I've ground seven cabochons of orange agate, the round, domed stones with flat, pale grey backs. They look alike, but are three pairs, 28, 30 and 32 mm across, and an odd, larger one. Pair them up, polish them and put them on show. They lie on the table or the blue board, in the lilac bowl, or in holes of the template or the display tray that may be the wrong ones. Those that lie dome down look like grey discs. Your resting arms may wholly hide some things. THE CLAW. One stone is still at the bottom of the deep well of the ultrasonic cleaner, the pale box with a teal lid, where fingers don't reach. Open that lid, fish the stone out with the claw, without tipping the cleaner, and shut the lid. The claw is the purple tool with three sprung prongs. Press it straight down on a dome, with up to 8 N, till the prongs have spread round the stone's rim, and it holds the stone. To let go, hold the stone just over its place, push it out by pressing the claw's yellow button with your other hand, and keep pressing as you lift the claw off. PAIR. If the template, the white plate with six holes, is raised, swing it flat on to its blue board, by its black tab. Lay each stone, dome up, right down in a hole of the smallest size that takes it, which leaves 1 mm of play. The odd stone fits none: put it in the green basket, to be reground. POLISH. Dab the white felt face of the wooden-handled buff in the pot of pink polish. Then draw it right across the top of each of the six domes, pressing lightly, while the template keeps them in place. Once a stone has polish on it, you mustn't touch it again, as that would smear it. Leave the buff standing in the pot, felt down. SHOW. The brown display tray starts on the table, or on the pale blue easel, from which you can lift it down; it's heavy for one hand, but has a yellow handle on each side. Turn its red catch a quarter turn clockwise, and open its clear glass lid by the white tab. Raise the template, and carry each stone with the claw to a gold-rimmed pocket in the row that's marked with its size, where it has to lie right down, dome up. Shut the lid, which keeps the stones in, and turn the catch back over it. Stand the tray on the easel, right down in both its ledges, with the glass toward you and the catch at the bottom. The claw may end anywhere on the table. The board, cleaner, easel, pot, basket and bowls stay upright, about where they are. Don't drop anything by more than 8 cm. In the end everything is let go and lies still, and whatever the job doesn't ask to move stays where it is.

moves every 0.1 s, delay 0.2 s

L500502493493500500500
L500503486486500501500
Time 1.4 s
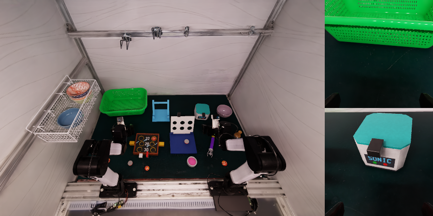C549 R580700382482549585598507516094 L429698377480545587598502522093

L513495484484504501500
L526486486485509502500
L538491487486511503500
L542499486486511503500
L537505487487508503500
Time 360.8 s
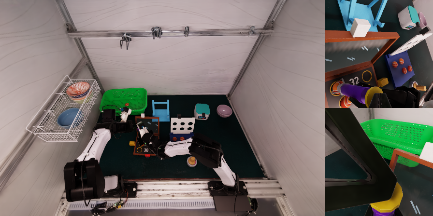C549 R459685362442526577580501560021 L461672361568557546573438471000

R498499499 L499503501
R498499499 L499503501
R498499499 L499503501
L499503501
L499503501
L499502500
L500502499
L500502499
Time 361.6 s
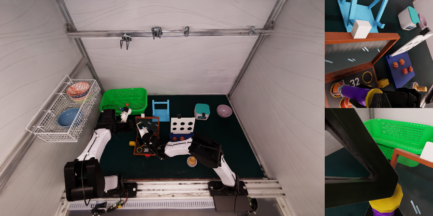C549 R459686362441526577580501560021 L461672362568557547573438471000

L500502499
L500502499
hold
R499498500
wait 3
R497495500500501501490 L497496500
R495491501500501502490 L494492501
R495492501 L495493500
R497493501 L496493501
R498494501 L498496501
R499495501500500503490 L498499501
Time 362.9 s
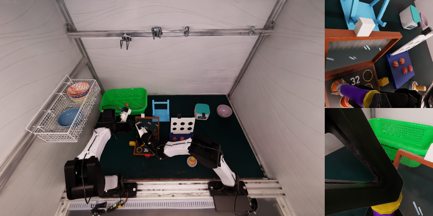C549 R458686361441526577579499561021 L460673362567558545573437473000

R499496501 L498499501
R500496501499500502490 L498499501
R500496501 L498498501
R500496501 L498498501
R501496501 L498499501
R501496501
R500496501
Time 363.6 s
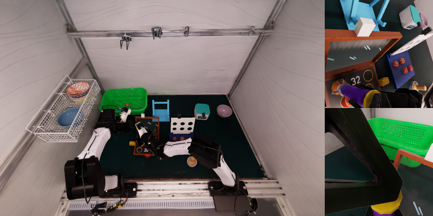C549 R458686361442527577579499561021 L460673362568558545573437472000

R501496501
R500496501
R500497501
R500496501
R500497501
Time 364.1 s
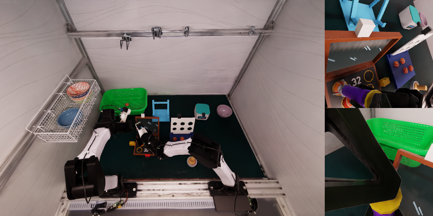C549 R458686361442527577579499561021 L460673362568558546573438471000

R500497501
R500497501
R500497501
R501497501 L501499499
R501497501 L501500499
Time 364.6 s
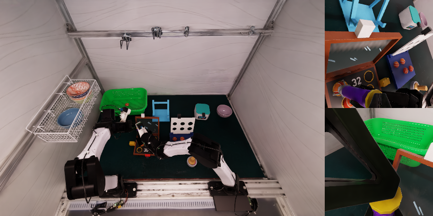C549 R458686362442527577580500560021 L460673362568557546573438471000

R502497502
R502496502 L502500499
R503495502501501501490 L502500499
R502493502 L502501499
R502490502 L502501499
R502487503 L502501499
R502483502 L501496499
R503480502 L501492499
R503476502 L502487499
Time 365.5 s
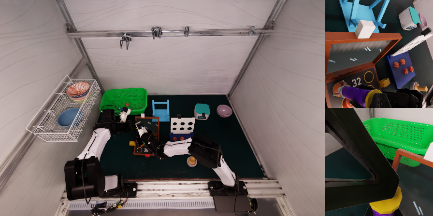C549 R458686362442527577580501560021 L460673362568557547573438471000

R503472502502501502490 L502483499
R503476502 L502483500
R504486502 L502486500
R504490502 L502490500
R504491502 L502491500
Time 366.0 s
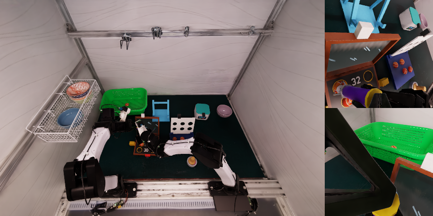C549 R458681362441526576580503560021 L459671362567558546573438473000

R504490502 L502490500
R504490503 L502490501
R504491502 L502491501
R503493502 L502493501
R502496501 L502496500
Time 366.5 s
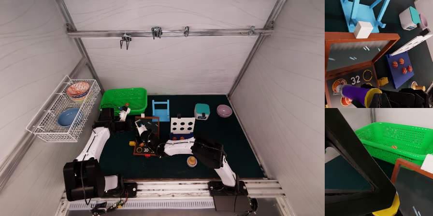C549 R458680361441526576579503561021 L459670362567559546573438473000

R502498502 L501498500
R502499501
hold
hold
hold
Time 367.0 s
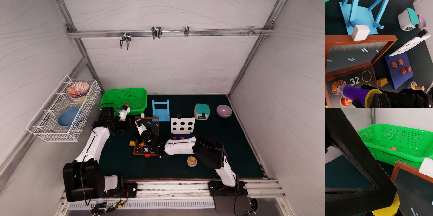C549 R458679361441525577579501561021 L460669362567558547573438472000

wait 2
R500503500 L497487501
R501504500 L494473502501500499500
R513498497 L484469504
R526492493500498500490 L474474504
R537490489 L468484502498501500500
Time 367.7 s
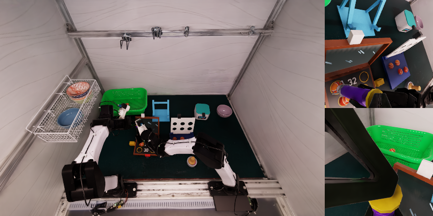C549 R459677362441524577580502560021 L459661363567556548573438470000

R528495492 L478493499497502500500
R528502492499497499490 L490498495497503500500
R530513490498496497490 L499501494498503499500
R539520487497496494490 L500502497
R528516490497496495490
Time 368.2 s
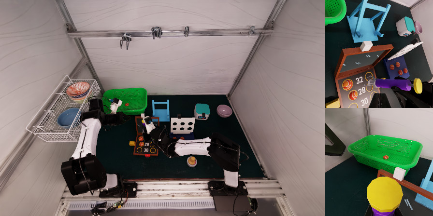C549 R471667359441520579581503559021 L450656364566558547574438472000

R528512490498496497490 L498500501
R530514488497495496490 L498500502
R538520486496495494490 L498500502
R528519489497495495490
R528520488496495494490
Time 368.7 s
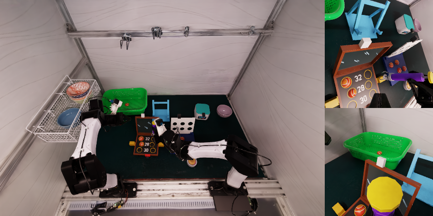C549 R487667356441521578580503560021 L450657363567558546573437472000

R530524487496495493490
R538526485495495492490
R529525487495495493490
R529526487495495493490
R530530486494494492490
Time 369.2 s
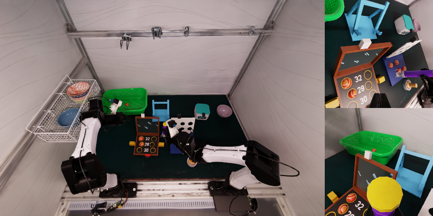C549 R502665353441520578580502560021 L450656363568557546572437471000

R538533484494495490490
R540530485494495492490
R537528485495495493490
R527531487494495493490
R522532489495495494490
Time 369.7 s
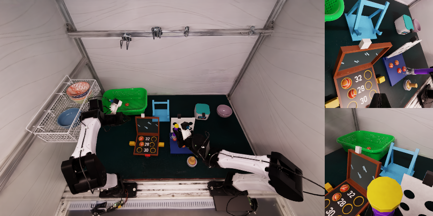C549 R518664350441519578580502560021 L450656363568557546572437471000

R518532491496495495490
R516532492496495495490
R510530495496495496490
R504528497497496497490
R502529498497496497490
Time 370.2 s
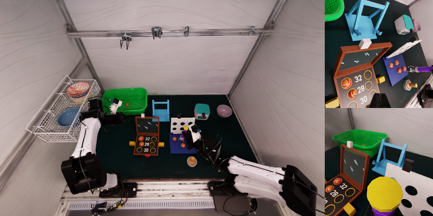C549 R530667348442518579581502559021 L450656363568557546572437471000

R499527497496496496490
R498526497495496495490
R497526497495496495490
R498530497494497494490
R499533497493497494490
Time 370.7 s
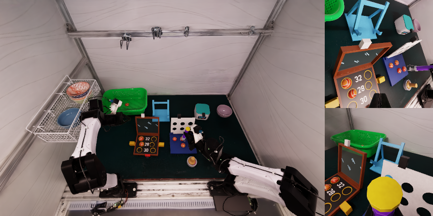C549 R532669349442517579581502559021 L450656363568557546572437471000

R500534497492498493490
R500530496493497494490
R498527496493497494490
R498527496494497495490
R498527495494497495490
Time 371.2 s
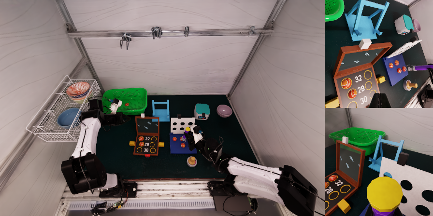C549 R533671349443519580581501558021 L450656364568557546572437471000

R498527495494497495490
R498526495494497495490
R497521496494497495490
R498512497496498497490
R499506498
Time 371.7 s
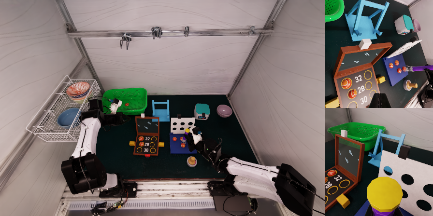C549 R532676349442524578580501559021 L450656364568557546572437471000

R499504499
R500503500
R500502500
hold
hold
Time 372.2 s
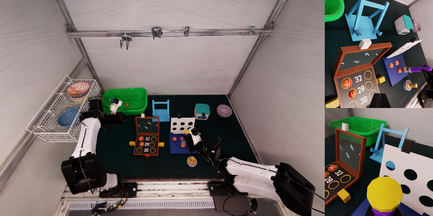C549 R532678348442526577580501560021 L450656364568557546572437471000

hold
R500498501
R500498501
R500498501
R500498501
R500498501
R500504501
R501509502
R501508501
R501508500
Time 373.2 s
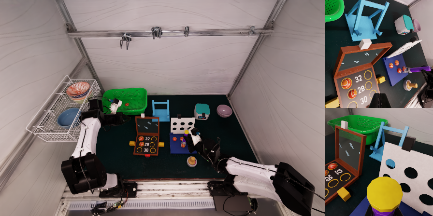C549 R532679348442528577580500560021 L450656364568557546572437471000

R501507499502499502490
R501505499502499502490
R501506498
R501505498
R501506498
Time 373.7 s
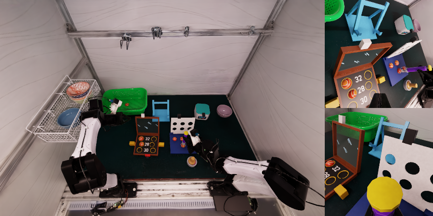C549 R532682349442527577580500560021 L450656364568557546572437471000

R501508497500499500490
R502511496
R502512496
R503511496
R503511496498499498490
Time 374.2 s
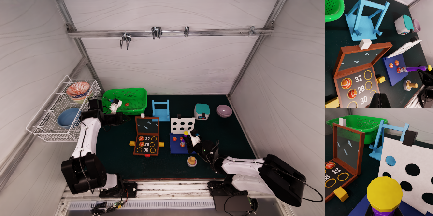C549 R532683349442525577580501560021 L450656364568557546572437471000

R503511495498499497490
R503511495498499497490
R503511495498499497490
R503511496497499497490
R502510496497499497490
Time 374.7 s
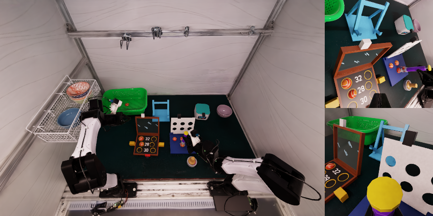C549 R532683349441524578580501560021 L450656364568557546572437471000

R502510497497499497490
R502509497497500497490
R502509498498500497490
R502508498498500498490
R502506499
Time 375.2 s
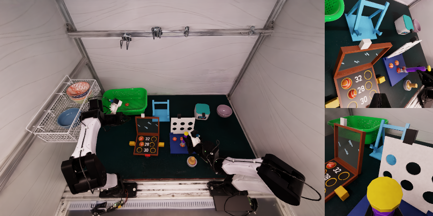C549 R532684348441524577580501561021 L450656364568557546572437471000

R500502500
hold
hold
hold
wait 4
R498492502502500502490
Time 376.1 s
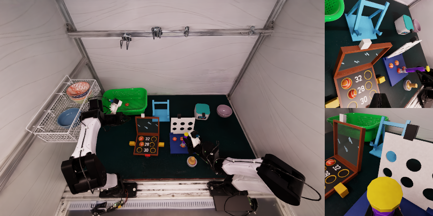C549 R533685348441526577580501561021 L450656364568557546572437471000

R496482504504500504490
R498485503503500503490
R499488502501500501490
R499489501500500500490
R499489501
R498489502
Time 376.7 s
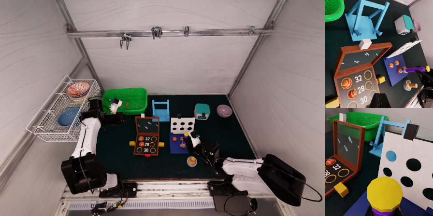C549 R533685348442527576580501561021 L450656364568557546572437471000

R498489502502500502490
R498489503503500503490
R498489502503500503490
R498489502503500503490
R498489502503500503490
R498489502503500503490
R498490503503500503490
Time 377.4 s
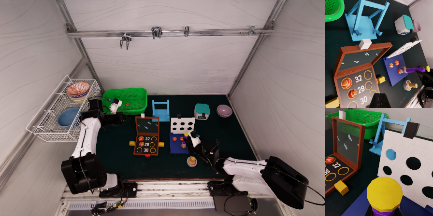C549 R533685348442529576580500561021 L450656364568557546572437471000

R498490503503500503490
R497490502503500503490
R497490502503500503490
R498490502503500503490
R498490503503500502490
R498491502502500502490
R498492502502500502490
R499495501
R500497500
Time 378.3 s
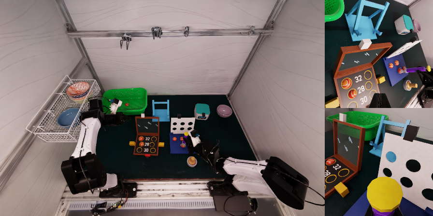C549 R533684348441527576579501561021 L450656364568557546572437471000

hold
hold
hold
hold
hold
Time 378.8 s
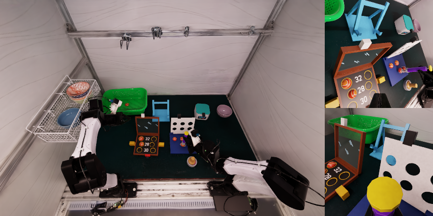C549 R532682348441525577579501561021 L450656364568557546572437471000

R502496500498500498490 L515501497
R505491500497500497490 L530502494
R506486500495499495490 L542503491
R505496499494499494490 L532500493
R502505498496499496490 L529498497502498500500
R499511498498499498490 L531501498502497500500
R498506500501500501490 L541503494
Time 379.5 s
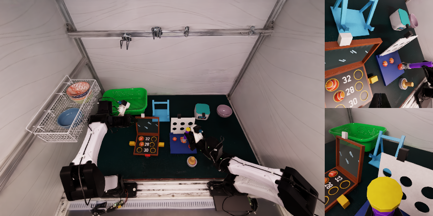C549 R534673350441523578580501560021 L461657361569558544572437470000

R498505500 L529500496502498499500
R499508499 L527498499502496499500
R500514498 L529499500502495499500
R500519497499500499490 L541501495502497500500
R500518496 L529499497503497499500
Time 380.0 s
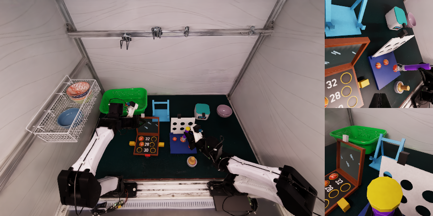C549 R533672350441520578580502560021 L475659359569558544572437471000

R500517496 L526498500503495499500
R500516496 L528498500503494499500
R500520496 L540499496503496499500
R501519496498501498490 L529499498503496499500
R502517496497501497490 L527501501502495499500
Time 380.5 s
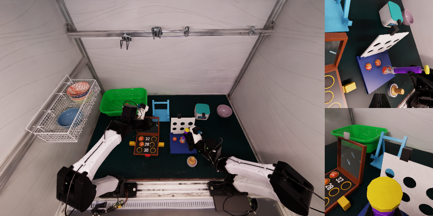C549 R532675350440520577579502561021 L489659356569558543572437470000

R503517496497501497490 L529504502501494499500
R503521496496501496490 L540506498501496500500
R503521495496501496490 L530502499502497499500
R503518496496501497490 L528498502503495499500
R503514496497501498490 L532494503504495498500
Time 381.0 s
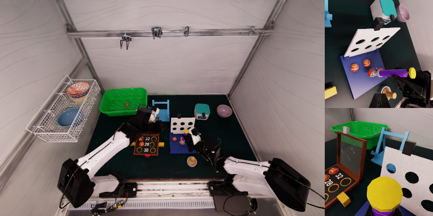C549 R532679349440523577579501561021 L506662351569560541572437470000

R504513497497501498490 L537494501504496498500
R504513497497501498490 L541493500504497497500
R504513497497501498490 L537491502504495496500
R503512497498501498490 L530489504504495496500
R502508498 L527490503504496496500
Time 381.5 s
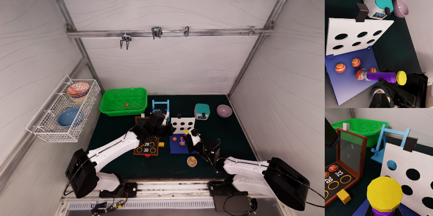C549 R532680349440524577579501561021 L517664350568561542573438471000

R500503500 L523491504504496497500
L522493503504497497500
R500498501 L518493502503498497500
L514494502503498497500
L513493502503498497500
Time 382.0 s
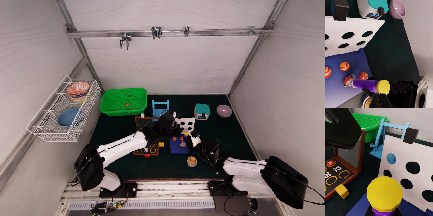C549 R532683348441526577579501561021 L526665349567560544573438472000

L514494501503498497500
L514495501503499497500
L512494502503499497500
L511494502504499497500
L512493502504499497500
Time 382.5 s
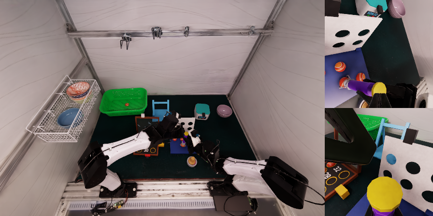C549 R532683348441526577579501561021 L529666349567560544574438473000

L510493501504499497500
L508493502503499498500
L506492502503499498500
L506492502503499498500
L505493501503499498500
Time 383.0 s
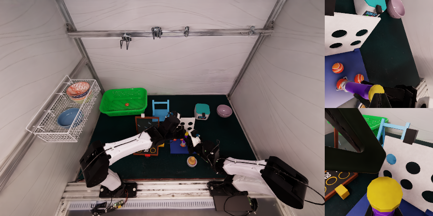C549 R532683348441526577579501561021 L531667349567559545573438473000

L505493501502499498500
L505494501502500498500
L503495502
L502497501
hold
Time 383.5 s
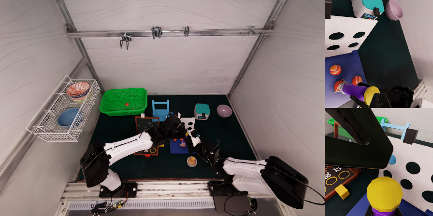C549 R532683348441526577579501561021 L532665349568557546573437472000

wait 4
R500501499 L503506498
R500501498 L507511496
R500504498 L506515496
R500507498 L503519498
R500507498 L497521499
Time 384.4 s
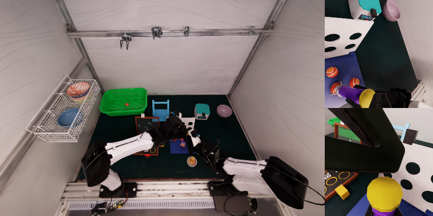C549 R532683348441525577579501561021 L534665349568556546572437471000

R500508498 L495522499498498502500
R500504498 L495518498498499502500
R499502498 L496514498
R500501498 L496512498
R500498499 L495513498498499502500
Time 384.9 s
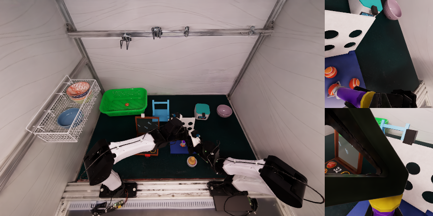C549 R532683348441524577579501561021 L535668349568556547572437471000

R500496499 L495513497498499502500
R499496500 L495514497498499503500
R498494500 L495508498498499503500
R497487501 L496502498498500503500
R497482502 L496497499
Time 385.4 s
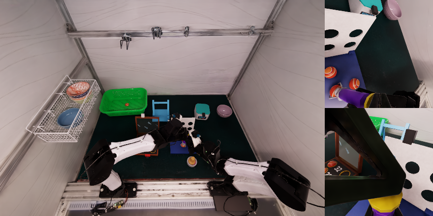C549 R533683347441526577579501561021 L535669349569556547571436471000

R497480502 L496493499
R497485502 L497492499
R497492502 L497493498
R497494502 L497496498
R497494502 L497496498
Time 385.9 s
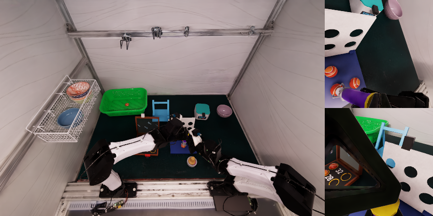C549 R533679347441526577579501561021 L535669348568557547572437472000

R496493502 L497495499
R496493502 L497495499
R497493502 L498495499
R498494502 L498496499
R498495501 L498497498
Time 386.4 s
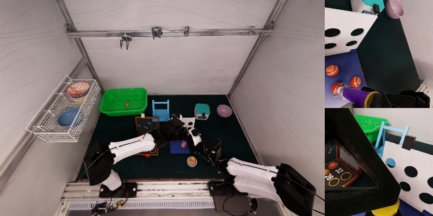C549 R533679347441527576579500561021 L535669348567558546573437472000

R499497501 L499498499
R500498501
hold
hold
R501500501 L498486501501500499500
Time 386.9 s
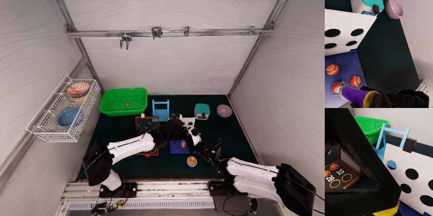C549 R532678347441526576579501561021 L534668348567558546573438472000

R501502501 L496475502501499498500
R501502501 L496471503502499498500
R501504500 L490472505502499497500
R501506499 L485480506
R501508499498500498490 L482485506
R501509499497500498490 L485486505
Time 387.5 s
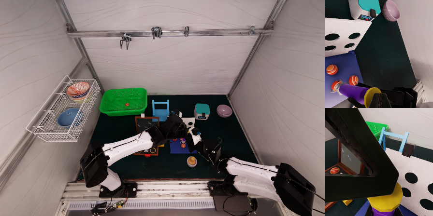C549 R532676348441523577579501561021 L533661348567558547573437473000

R501510498497500498490 L489488503
R501509498497500498490 L491491503502502499500
R501508498498499498490 L491492504
R501508499498499497490 L491492504
R500508499498499498490 L492490504
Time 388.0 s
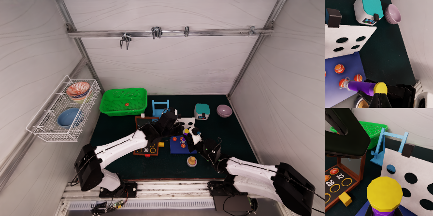C549 R532676348441523577580501560021 L527658349567558547573437474000

R500507499 L494490503
R500504499 L497492503
L499494503
L499494503
L499494504
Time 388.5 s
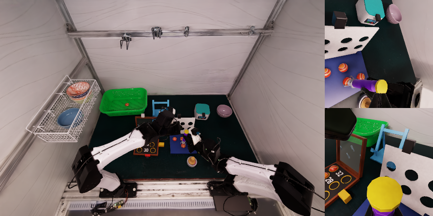C549 R532678348441525577580501560021 L525657349567559546573438473000

L500494504
L500494503
L501496502
L502497502
L501499502
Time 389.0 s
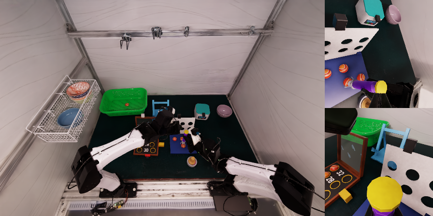C549 R532678348441525576579501561021 L524656350567558547573437472000

hold
hold
hold
hold
hold
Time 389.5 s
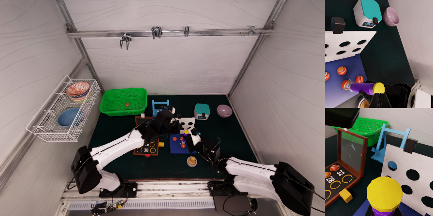C549 R532678348441525576579501561021 L524655350568556547572437471000

R503506501
R504510503500501499490
R504510504
R501508503
R499505503
R498503502
